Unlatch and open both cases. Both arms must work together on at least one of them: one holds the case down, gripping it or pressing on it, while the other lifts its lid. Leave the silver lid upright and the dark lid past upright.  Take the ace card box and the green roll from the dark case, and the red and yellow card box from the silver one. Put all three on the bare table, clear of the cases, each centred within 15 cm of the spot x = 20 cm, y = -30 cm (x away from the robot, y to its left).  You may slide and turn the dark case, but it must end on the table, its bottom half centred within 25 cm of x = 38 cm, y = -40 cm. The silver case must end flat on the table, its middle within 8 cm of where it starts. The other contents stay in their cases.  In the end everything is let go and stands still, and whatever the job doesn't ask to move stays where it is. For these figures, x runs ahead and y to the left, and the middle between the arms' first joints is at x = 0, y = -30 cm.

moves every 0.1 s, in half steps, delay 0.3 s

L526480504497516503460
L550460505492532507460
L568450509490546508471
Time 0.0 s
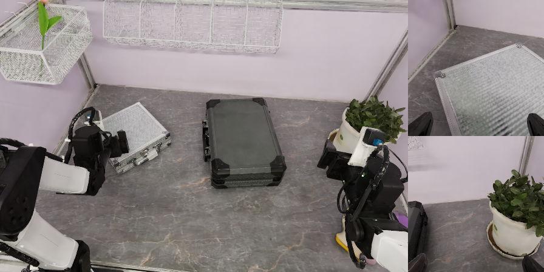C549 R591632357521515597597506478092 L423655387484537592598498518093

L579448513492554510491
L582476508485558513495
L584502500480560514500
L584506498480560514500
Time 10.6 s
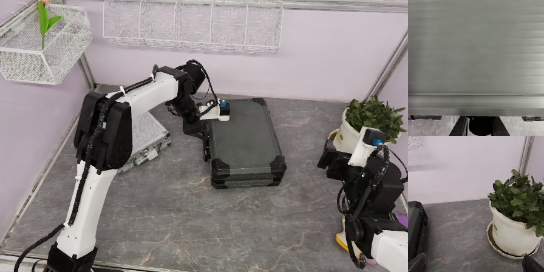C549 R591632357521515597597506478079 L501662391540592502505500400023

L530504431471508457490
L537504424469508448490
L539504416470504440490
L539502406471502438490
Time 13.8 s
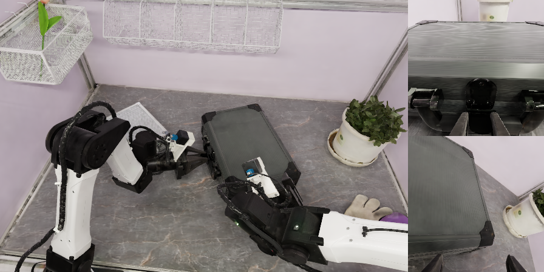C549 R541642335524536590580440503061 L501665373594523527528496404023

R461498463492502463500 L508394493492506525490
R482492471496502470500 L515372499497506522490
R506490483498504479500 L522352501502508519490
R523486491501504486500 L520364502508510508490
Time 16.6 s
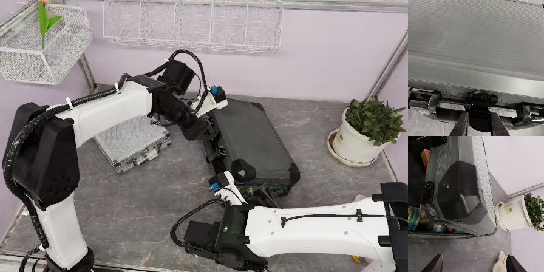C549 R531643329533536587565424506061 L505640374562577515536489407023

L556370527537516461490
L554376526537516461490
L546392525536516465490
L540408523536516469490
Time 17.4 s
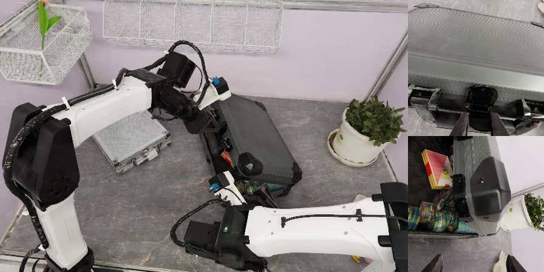C549 R531643329533536587565425506061 L509632375569571516534489406023

L513458515521506488490
L507468514516502491490
L503476513510498494490
L499480512507496495490
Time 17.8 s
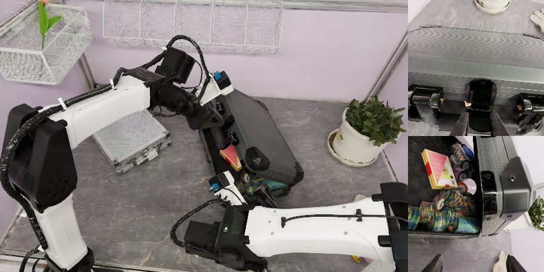C549 R531643329533536587565425506061 L512628376574565518528495404023

L497484512505496497490
L496486509505496497490
L496488509505496497490
L496488509504496499490
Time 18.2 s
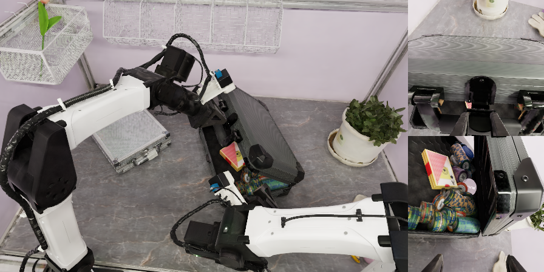C549 R531643329533536587565424506061 L513626376575563518526497404023

L494490509
L494492509
L494492509
R500500500500500500460 L493506496493494503524
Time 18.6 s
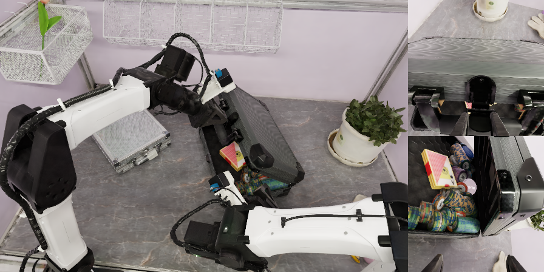C549 R531643329533536587565424506061 L513626376576563519526497404023

R500500500500500500460 L489518485482494506524
R500500500500500500460 L457524480471482512517
R500500500500500500478 L444634492445472535500
R500500500500500500491 L451738510422468554500
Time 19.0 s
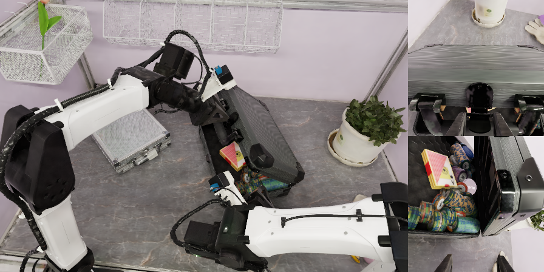C549 R531643329533536587565424506022 L516608375585548522520508402045

L459778528414464563500
L462784531416464563500
L462784531416464565500
L462784531418464564500
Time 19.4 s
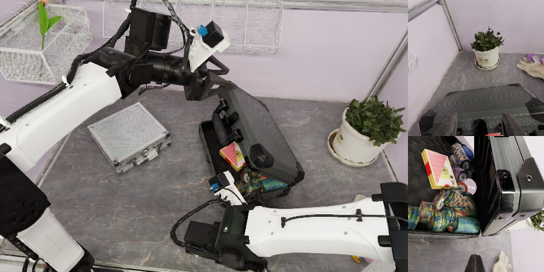C549 R531643329533536587565424506000 L514589369591534522517517403045

L461770530423466563500
L460736522434470559500
L462682514448474550500
L440620501454472539500
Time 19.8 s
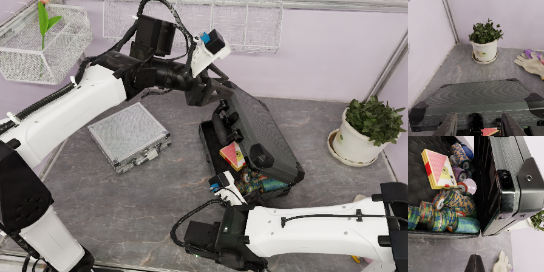C549 R531643329533536587565424506000 L514602372588543520520505402045

L432576493462472531500
L419542494464466523500
L417520494466460517500
L426526494462458514500
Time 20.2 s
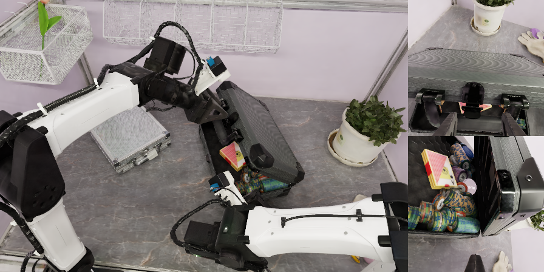C549 R531643329533536587565424506000 L509619374579558519531488406045

L437542496458456513500
L449566499452456514500
L452582502449456515500
L452584504449456515500
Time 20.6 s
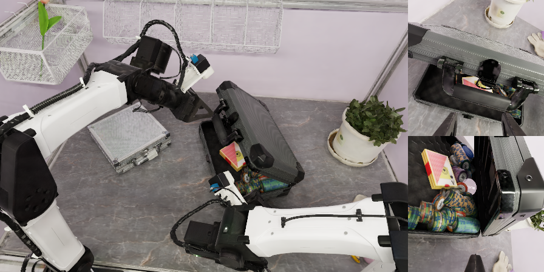C549 R531643329533536587565424506000 L501619376575561524547477415045

L453588508449456517500
L455592510447456517500
L455596508447456517500
L457598507445454516500
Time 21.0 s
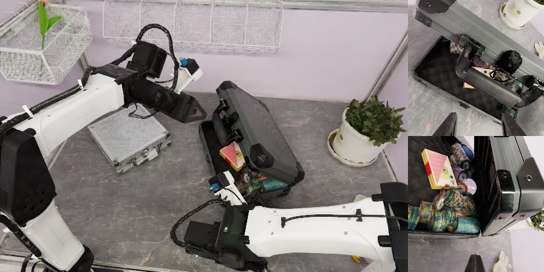C549 R531643329533536587565424506000 L496625378571566526561461431045

L460598503447454517500
R494500517501502496500 L467598503447454517500
R488498534501504494500 L473600502447454517500
R483496549502508492500 L481602502447454517500
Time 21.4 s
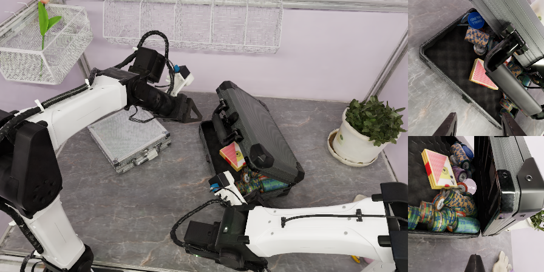C549 R531643329533536587565424506000 L493633381566571525573449454045

R478488561506508493500 L487602501448454515500
R474482564507508495500 L500600500449456515500
R476482562508506493500 L511596498452456514500
R475482564508508493500 L522594501458460515500
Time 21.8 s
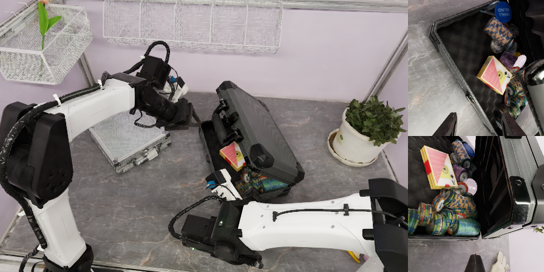C549 R530645333538536585562421506000 L492644383560577522580442482045

R478482563508508492500 L530586505464464515500
R481484547507506495500 L515562505475474513500
R485482542507504495500 L511558505482482515500
R487482538505504495500 L508556502486488515500
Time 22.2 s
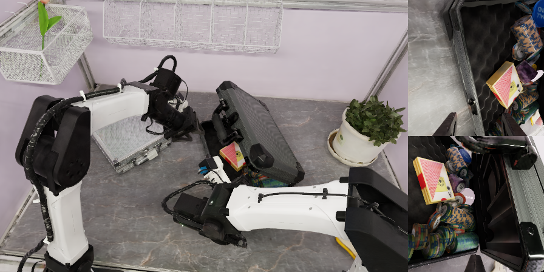C549 R527644342543533584558419502000 L497657384557581516581442509045

R487482540507506497500 L510560500488492516500
R490484535507506497500 L507558495488494516500
R495486523506504499500 L502554490490498516500
R497486516 L498548491492498517500
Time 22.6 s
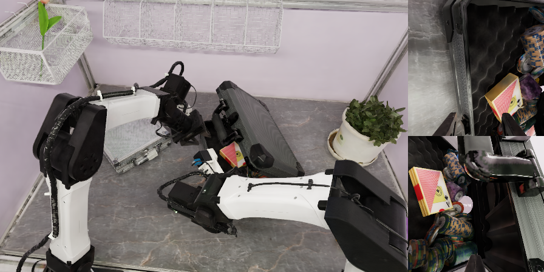C549 R525644347545531584555417501000 L501662386556581516579442517045

R499486514 L496546491492500519500
R499486514 L495548487490500518500
R497486514 L495548487490500518500
R497486512 L493546484490500518500
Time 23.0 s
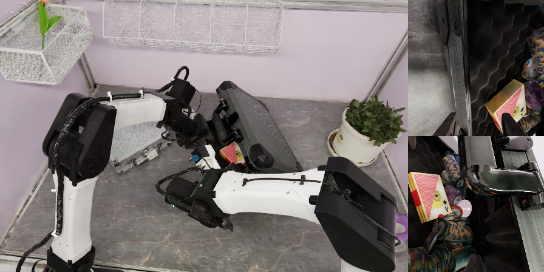C549 R524644348546530584554416500000 L503666386556581515579442519045

R498488510 L493546486492500519500
R499494506 L491542486492500519500
L489538487492500519500
L487534487492500519500
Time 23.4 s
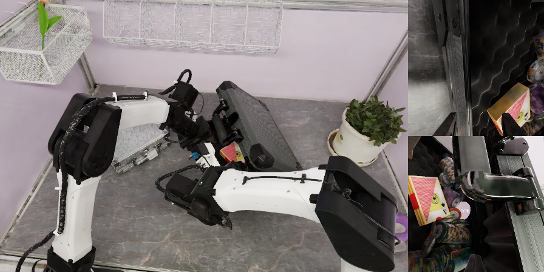C549 R524642350547529584555416498000 L504668386556582514579442519045

L484532488492500519500
L485532486492500519500
L485532486492500519500
L484532482492502517500
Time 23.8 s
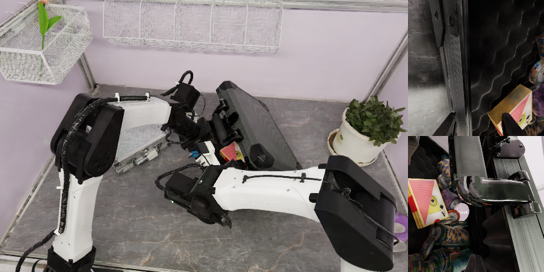C549 R524642350547528584555416498000 L505669386556582514579442519045

L484524482493502513500
L487514487494502509500
L492506492497502505500
L497502495
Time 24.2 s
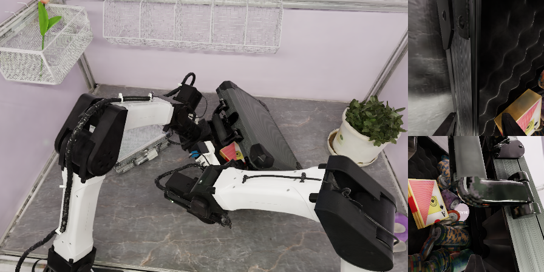C549 R524642350547528584555416497000 L504672385551585513583448521045

hold
hold
L503498503
hold
